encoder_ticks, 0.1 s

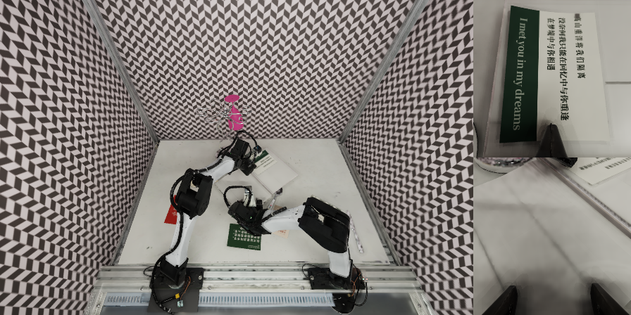R joints 62 114 60 -1 48 42, 308 15 35, 83 -1 -56, 4 -100 8, 65. L joints -28 131 104 -26 14 19, 492 -4 57, 38 -48 -79, -78 -62 0, 0. Camera -108 61 881, 63 1 -78, 0 -100 -1
2754,3348,2730,2037,2594,2522,65,1727,3541,3229,1751,2208,2264,0

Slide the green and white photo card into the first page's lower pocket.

2762,3344,2728,2020,2549,2511,65,1723,3549,3223,1766,2201,2257,0
